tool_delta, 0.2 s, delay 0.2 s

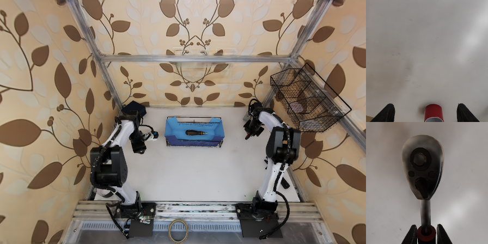R 435 813 563, 14 98 14, 69 1 -73, 19. L -247 765 438, 1 100 2, 37 2 -93, 65. Camera 880, 0 77 63, 100 0 0

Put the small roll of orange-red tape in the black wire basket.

R500501501500500500481 L433514499502501493506
